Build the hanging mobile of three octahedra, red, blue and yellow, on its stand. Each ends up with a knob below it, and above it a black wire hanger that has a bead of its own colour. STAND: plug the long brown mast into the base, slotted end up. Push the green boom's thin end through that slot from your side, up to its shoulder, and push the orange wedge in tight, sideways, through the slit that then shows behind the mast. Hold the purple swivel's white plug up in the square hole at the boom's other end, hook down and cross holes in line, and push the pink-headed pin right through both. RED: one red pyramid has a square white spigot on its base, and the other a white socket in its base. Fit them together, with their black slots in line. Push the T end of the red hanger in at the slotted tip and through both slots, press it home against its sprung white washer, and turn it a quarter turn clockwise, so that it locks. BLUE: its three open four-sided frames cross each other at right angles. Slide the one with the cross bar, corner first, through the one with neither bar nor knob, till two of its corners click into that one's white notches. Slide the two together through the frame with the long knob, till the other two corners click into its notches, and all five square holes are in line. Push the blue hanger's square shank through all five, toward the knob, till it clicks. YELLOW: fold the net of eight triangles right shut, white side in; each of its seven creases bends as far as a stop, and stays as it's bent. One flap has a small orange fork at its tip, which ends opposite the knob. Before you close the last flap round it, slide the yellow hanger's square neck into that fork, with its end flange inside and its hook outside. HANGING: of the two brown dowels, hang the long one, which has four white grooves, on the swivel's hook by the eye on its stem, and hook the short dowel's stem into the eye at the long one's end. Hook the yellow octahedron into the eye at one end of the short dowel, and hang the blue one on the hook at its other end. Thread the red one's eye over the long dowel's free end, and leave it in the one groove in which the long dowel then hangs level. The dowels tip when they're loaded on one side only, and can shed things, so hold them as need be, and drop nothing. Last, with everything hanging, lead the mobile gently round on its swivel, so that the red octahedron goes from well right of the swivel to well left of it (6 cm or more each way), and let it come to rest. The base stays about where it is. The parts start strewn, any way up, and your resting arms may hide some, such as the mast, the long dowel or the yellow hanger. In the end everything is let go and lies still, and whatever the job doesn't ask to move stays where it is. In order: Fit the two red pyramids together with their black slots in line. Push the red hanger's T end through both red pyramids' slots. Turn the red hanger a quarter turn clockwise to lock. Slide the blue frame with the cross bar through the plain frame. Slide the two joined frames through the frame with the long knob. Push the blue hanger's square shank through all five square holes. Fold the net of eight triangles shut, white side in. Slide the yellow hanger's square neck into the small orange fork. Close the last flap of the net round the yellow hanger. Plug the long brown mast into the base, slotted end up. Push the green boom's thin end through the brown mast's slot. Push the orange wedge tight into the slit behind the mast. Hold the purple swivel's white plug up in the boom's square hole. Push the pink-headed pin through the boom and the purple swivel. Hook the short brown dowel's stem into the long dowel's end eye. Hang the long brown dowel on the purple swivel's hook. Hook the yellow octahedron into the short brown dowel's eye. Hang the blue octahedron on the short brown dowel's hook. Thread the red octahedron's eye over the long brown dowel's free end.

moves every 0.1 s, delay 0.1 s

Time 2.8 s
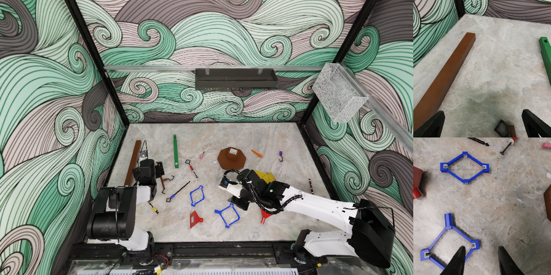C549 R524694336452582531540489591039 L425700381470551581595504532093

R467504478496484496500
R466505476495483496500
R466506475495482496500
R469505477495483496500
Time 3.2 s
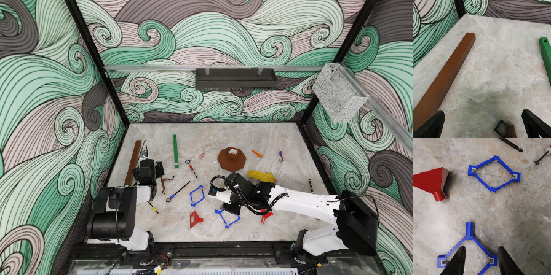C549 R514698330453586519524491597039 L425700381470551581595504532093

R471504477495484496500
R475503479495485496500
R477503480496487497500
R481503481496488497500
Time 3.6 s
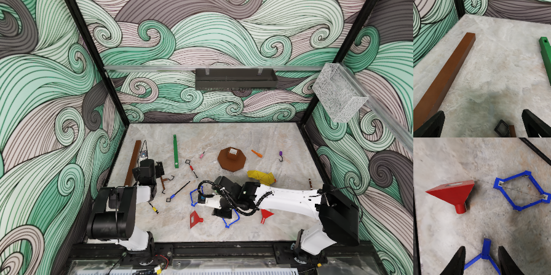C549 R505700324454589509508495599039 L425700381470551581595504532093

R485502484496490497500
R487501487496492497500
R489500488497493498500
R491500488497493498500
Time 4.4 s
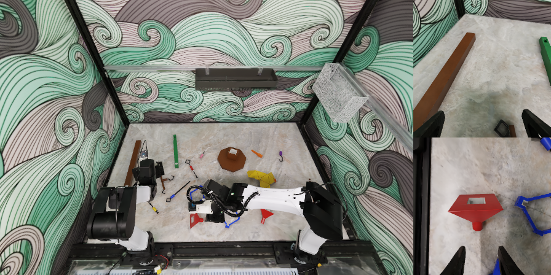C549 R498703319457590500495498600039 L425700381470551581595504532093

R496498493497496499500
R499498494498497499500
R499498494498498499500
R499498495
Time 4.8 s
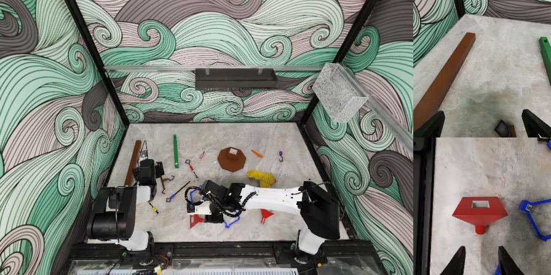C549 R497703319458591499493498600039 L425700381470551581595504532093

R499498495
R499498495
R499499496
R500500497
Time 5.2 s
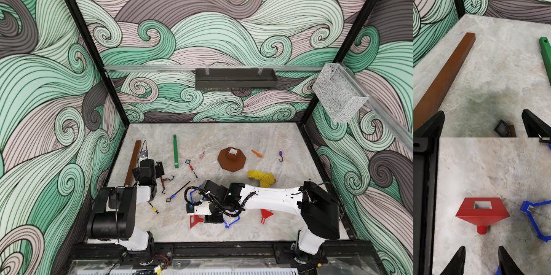C549 R497702318458591497492500600039 L425700381470551581595504532093

hold
hold
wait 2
R496510501
R494519501
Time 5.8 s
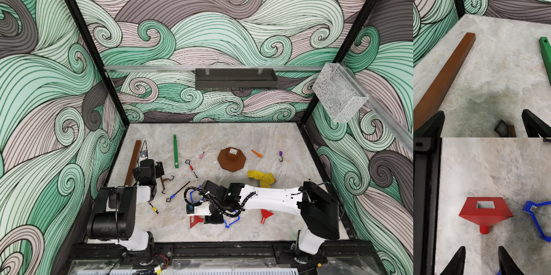C549 R497703317459591496492500600039 L425700381470551581595504532093

R493522502
R493521502
R494518501501501502500
R496517500
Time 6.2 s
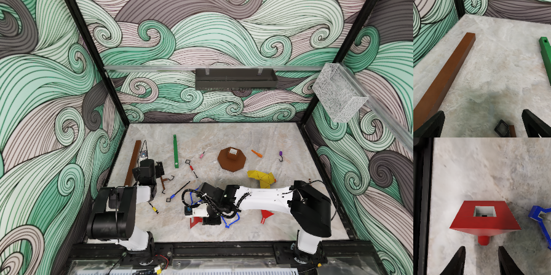C549 R494708317459591496491501600039 L425700381470551581595504532093

R497515500
R498514501
R499511502
R500511501
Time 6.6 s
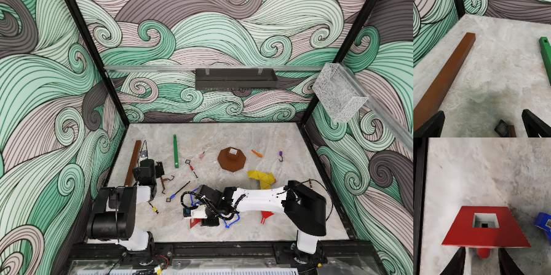C549 R493711317459591496490500600039 L425700381470551581595504532093

R500512500
R500513500
R501512499
R503509500
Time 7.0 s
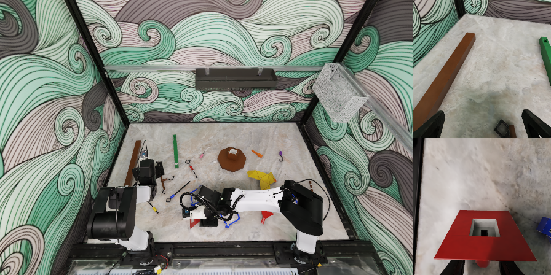C549 R492713317458591496490500600039 L425700381470551581595504532093

R503506500
R504506501
R504506501
R504506500
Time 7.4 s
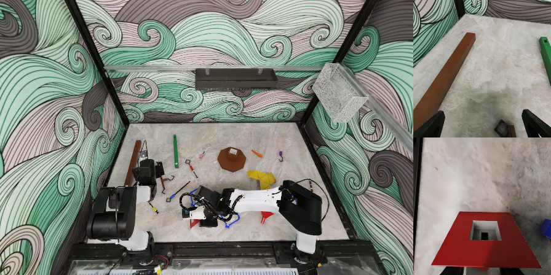C549 R491714317458591496490500600039 L425700381470551581595504532093

R504505501
R504505501
R505504500
R505504500
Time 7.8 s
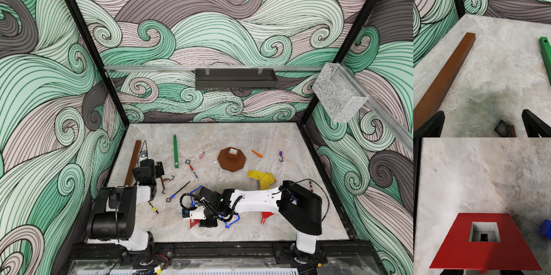C549 R491714317457590496491500600039 L425700381470551581595504532093

R505504500
R505504500
R505504500
R504499501500501499500
R503495501
R504496501
R505498501
R505499501
R505501501
R505501501
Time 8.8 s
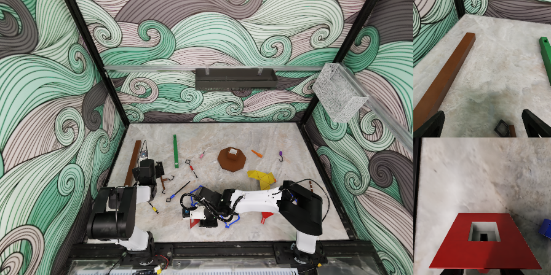C549 R491714317456590496492500600039 L425700381470551581595504532093

R505501501
R505501501
R505501501
R505501501
R504501500
R504501499
R504501499
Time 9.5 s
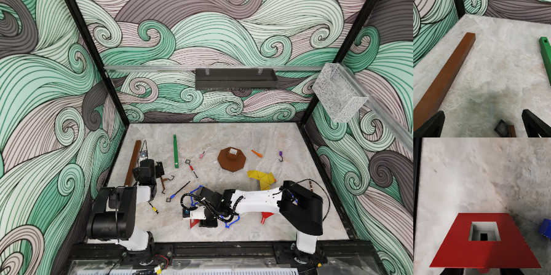C549 R491714317456590497492500600039 L425700381470551581595504532093

R504501499
R504501499
R504501499
R504501499
R503501499
R502501499
hold
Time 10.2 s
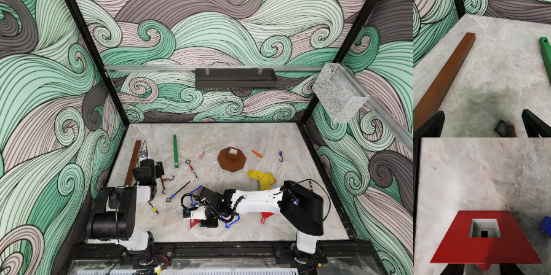C549 R492714317457590497492500600039 L425700381470551581595504532093

hold
hold
R500501500501500499462
R500500500501500499462
R499501501501500500485
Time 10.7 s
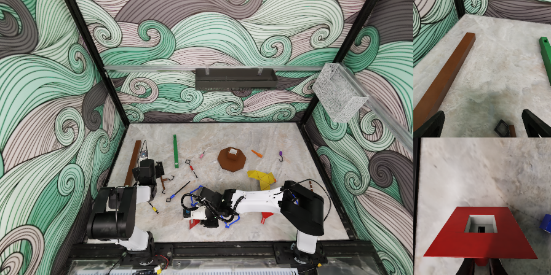C549 R492714317457590497493500600016 L425700381470551581595504532093

R499500501500500500485
R499500501500500500485
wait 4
R500489502
R501478503500502500490
R508475510500507501490
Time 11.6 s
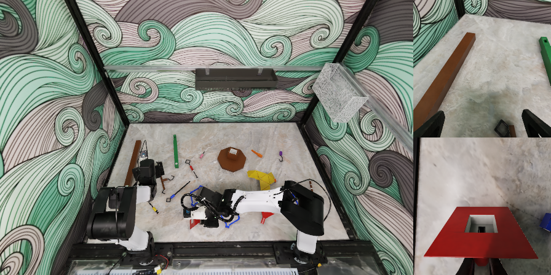C549 R493714317459591497493501600016 L425700381470551581595504532093

R512472517500512502490
R514473528501519505490
R515477535502524508490
R517481537502526508490
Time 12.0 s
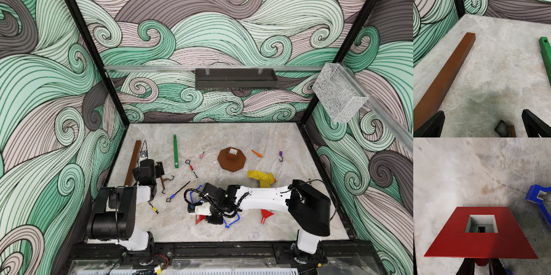C549 R500711321465594500504502600016 L425700381470551581595504532093

R516482538502527509490
R512480540503528510490
R511480541504528511490
R511480542505528511490
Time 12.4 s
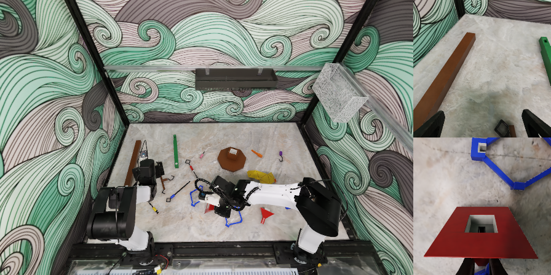C549 R511712330469595508531502595016 L425700381470551581595504532093

R512480543505528511490
R512479544506528511490
R511479544507528511490
R502480534507520511490
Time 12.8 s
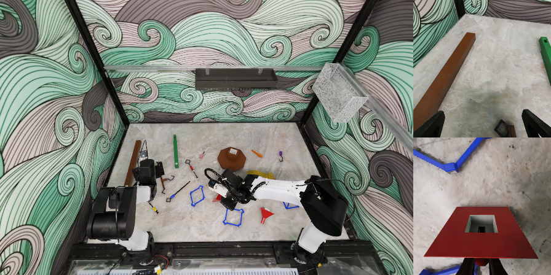C549 R521711339473595516556501583016 L425700381470551581595504532093

R501481532507518511490
R500482531507517511490
R501482533507517511490
R497486529508513510490
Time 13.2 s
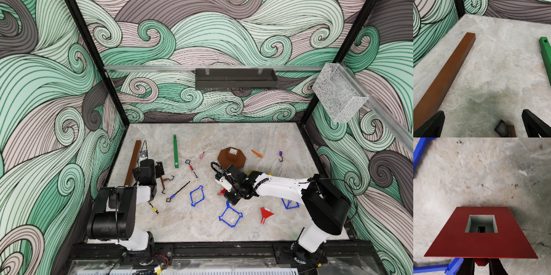C549 R526712345477595521570501571016 L425700381470551581595504532093

R492490524508509510490
R489493520508506510490
R488495520507505510490
R488493520507504509490
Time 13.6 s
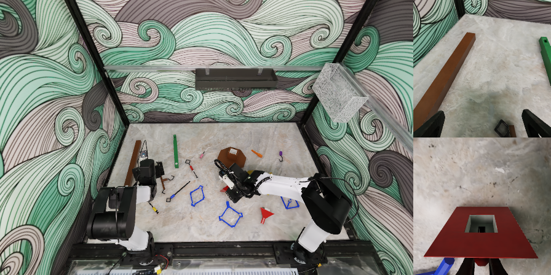C549 R529713348478595524576500565016 L425700381470551581595504532093

R487495518507504509490
R487498516506503508490
R488500515506502508490
R489501514505502507490
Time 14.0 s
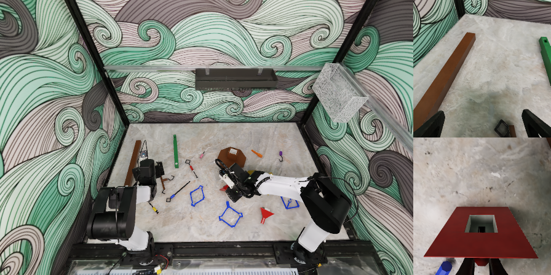C549 R528713350477594526577501564016 L425700381470551581595504532093

R490501512505502506490
R491500511504502505490
R492500510504502505490
R493500510503502505490
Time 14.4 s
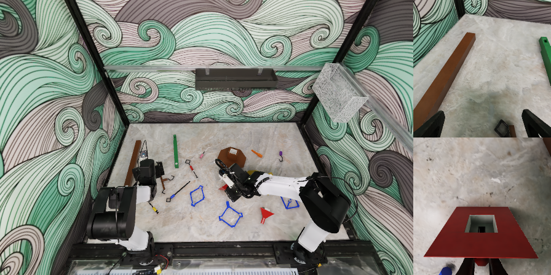C549 R527713350475593528577501564016 L425700381470551581595504532093

R493500510503502505490
R493500509503502505490
R494499508503501504490
R495499506502501503490
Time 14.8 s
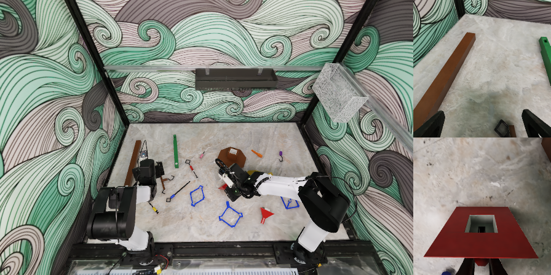C549 R526714352474592529577502563016 L425700381470551581595504532093

R497498505
R498498503
R498498501
R498498500
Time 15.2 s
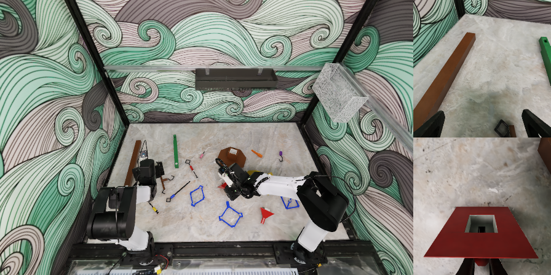C549 R526714353473591531578502563016 L425700381470551581595504532093

R499498500
R499498500
R499498500
hold
R499498500
R499498500
R499498500
hold
R499498500500500500519
R499498500500500500519
R499498500500500500516
hold
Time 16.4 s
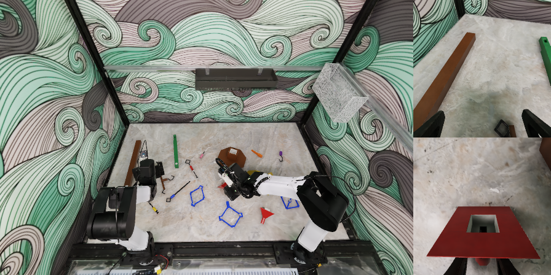C549 R526714353472591530578503563033 L425700381470551581595504532093

hold
hold
hold
R500499501
R501489498
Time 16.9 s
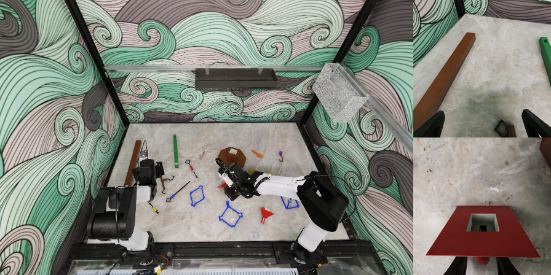C549 R526714352472591530578503563034 L425700381470551581595504532093

R503479495
R508471489501503500500
R510464486502507501500
R514467481501514502500
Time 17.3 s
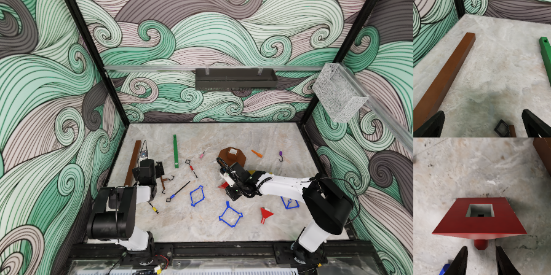C549 R528710351474592530579502561034 L425700381470551581595504532093

R518475475500519501500
R523483472498523500500
R528489470497526498500
R530491470497527498500
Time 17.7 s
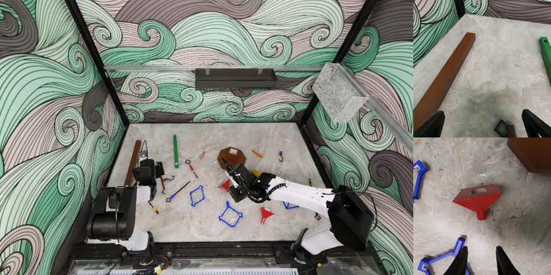C549 R531700344478591535588504547034 L425700381470551581595504532093

R531491470497528498500
R532493470497528498500
R533495470497529497500
R534502470497529497500
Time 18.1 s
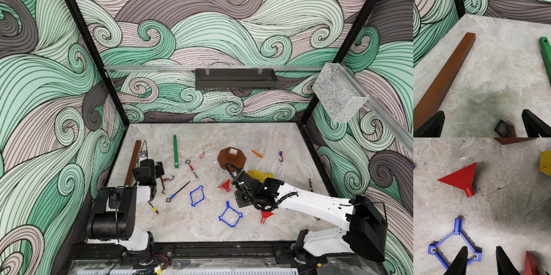C549 R538696336487592537597504524034 L425700381470551581595504532093

R534508470498529496500
R535512471498529496500
R534513472499529496500
R534512473499530497500
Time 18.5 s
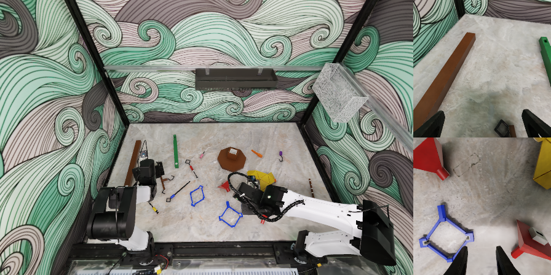C549 R545697326498594535600502498034 L425700381470551581595504532093

R532511474500528497500
R526508481501522497500
R524508484501519497500
R522507487501516497500
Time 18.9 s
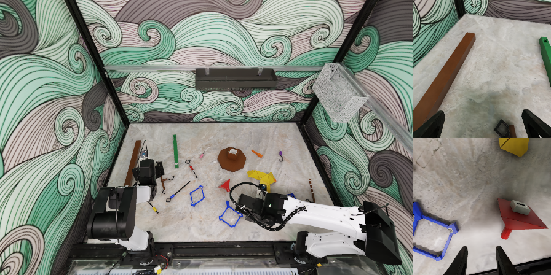C549 R551699319508594533597501475034 L425700381470551581595504532093

R522507487501514497500
R520506488501512497500
R518506490501510497500
R516505493501507496500
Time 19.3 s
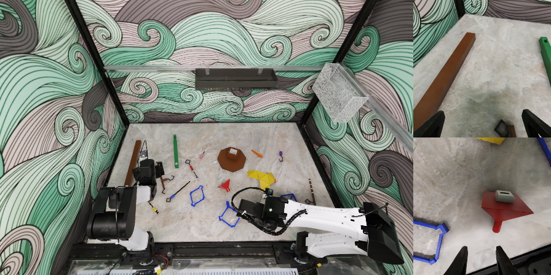C549 R554700315512594531593501462034 L425700381470551581595504532093

R515505493500506496500
R516505492500506496500
R516505491500506496500
R516506491500505496500
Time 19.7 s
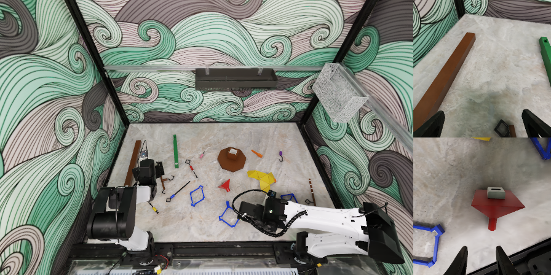C549 R556701314514594531590502456034 L425700381470551581595504532093

R514505493500504496500
R513504495500502496500
R512503496500501496500
R511503496500500496500
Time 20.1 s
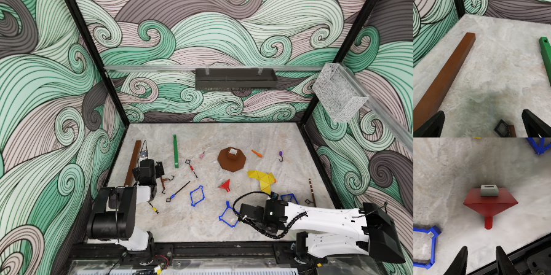C549 R557701313515594530588502452034 L425700381470551581595504532093

R511503497500499496500
R511504497500499496500
R509503498500499496500
R506501499500499497500
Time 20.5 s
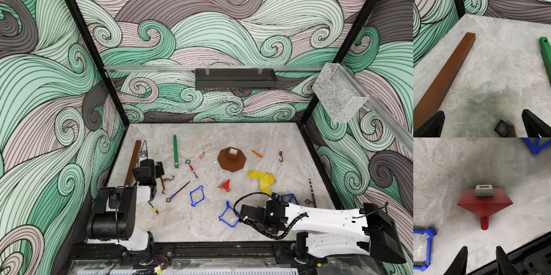C549 R558702312516594530588500452034 L425700381470551581595504532093

R503500500
hold
hold
hold
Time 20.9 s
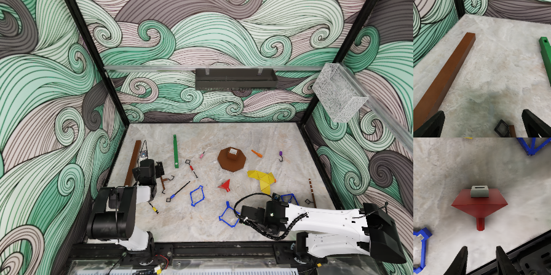C549 R559702312518594530588499452034 L425700381470551581595504532093

hold
hold
R501511503
R501519505501500500500
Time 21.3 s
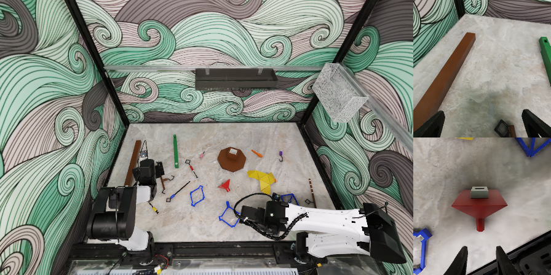C549 R559702312518594530588498452034 L425700381470551581595504532093

R500522506
R497520508502500502500
R494516509503500503500
R494514509503500503500
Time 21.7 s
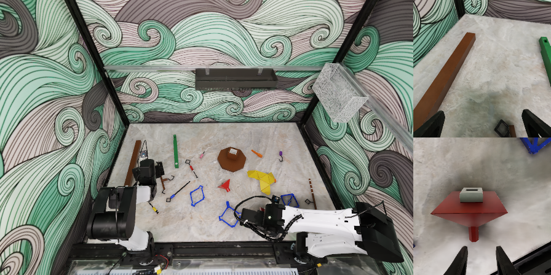C549 R562708312520593531588496453034 L425700381470551581595504532093

R495512508502500502500
R495510508
R495507507
R496507506
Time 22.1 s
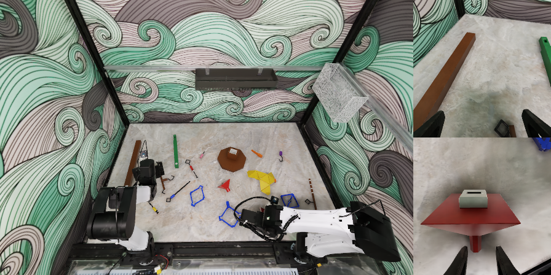C549 R562712313520593532588497453034 L425700381470551581595504532093

R497508506
R499509506
R498507506
R497504505
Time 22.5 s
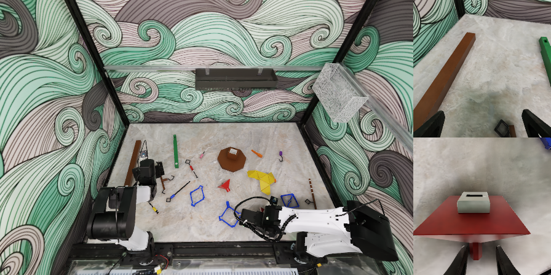C549 R562714314520593532588497453034 L425700381470551581595504532093

R497502504
R497502504
R497502503
R497502503
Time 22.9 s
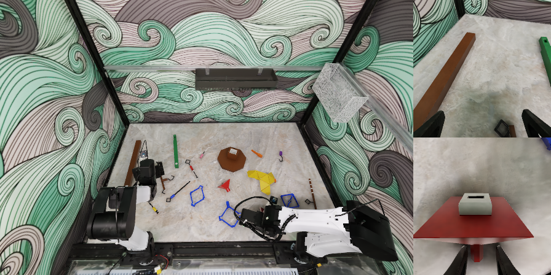C549 R562714315519593533589498454034 L425700381470551581595504532093

R498502503
R498502502
R498502501
R499502500
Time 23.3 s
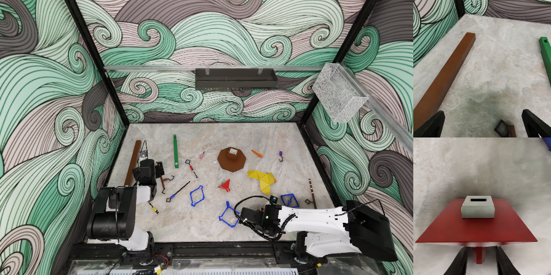C549 R561714315519593533588499453034 L425700381470551581595504532093

R499502500
R499502500
R499502500
R499502500
R499502500
R499502500
R499502500
R499502500
R499502500500500501467
R499501500500500501467
R502501498499500499487
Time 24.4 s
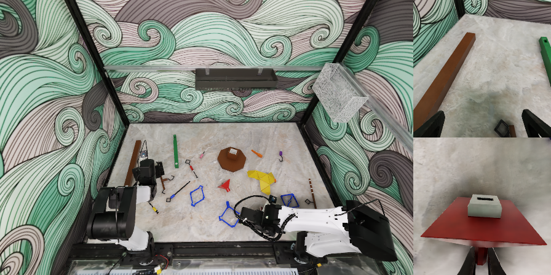C549 R560714316517593534588501453013 L425700381470551581595504532093

R504501497498500498489
R505501497498500498489
R505501497498500498489
R505501497
R504501497
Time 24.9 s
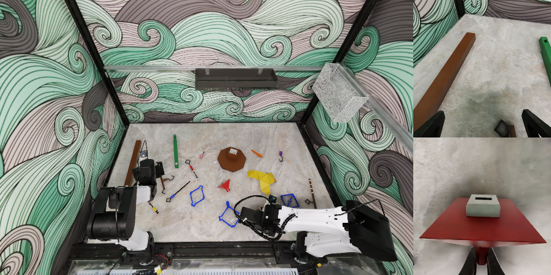C549 R560714316517593534589501454012 L425700381470551581595504532093

R503501497
R503501497
R503501497
R503501497
R503501498
R503501498
R503501498
R503501497
R503501498
R503500498
R502493498 L513493496498499499460
R500486499500500500490 L525486493497498498460
R499484500 L527483492496497497463
R495477504501500503490 L527480491496495497484
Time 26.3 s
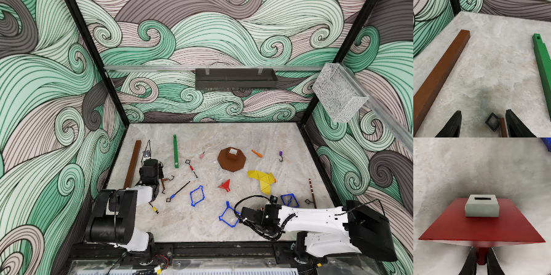C549 R562714315520593532588497453012 L431698381473553581595503530050

R491472507502500505490 L525486486493492497491
R491470508502499506490 L527490482491491498500
R498474512502498505490 L530495480490491497500
R505479517501498505490 L529499478490489498500
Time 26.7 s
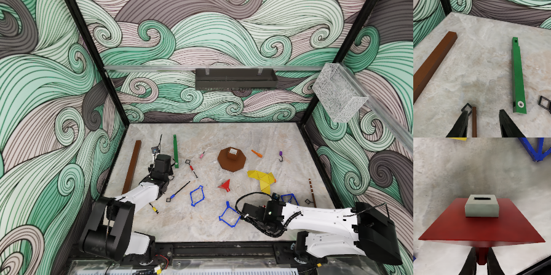C549 R563709316520593530588497452012 L444692379475556579595499531038

R509481521500498505490 L528504477489489498500
R510484525500497505490 L528506476489489499500
R511486528500495505490 L527509477488489499500
R511487531501494506490 L526510476488489500500
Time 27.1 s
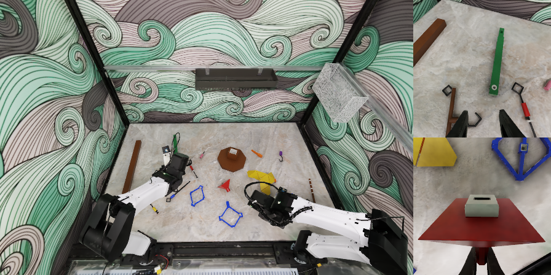C549 R570706320521594526585495448012 L458690375475563574594496535038

R510487533502493507490 L527508476489489500500
R509486536502492507490 L527507476490489501500
R508486538503492507490 L525507476490489502500
R508484538505492507490 L524507476490489502500
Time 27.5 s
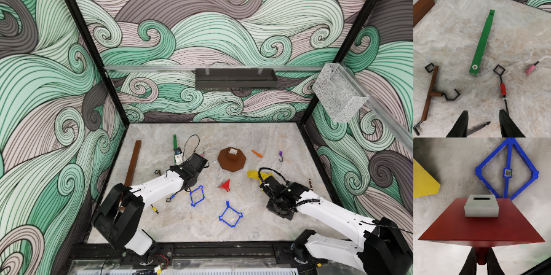C549 R579705326519596518584493446012 L473691370476571567592494539038

R510483539506492506490 L524506476490489502500
R512483538507492505490 L524505476490490502500
R516482535509492504490 L525505476490491503500
R520481531511492502490 L525506475489491503500
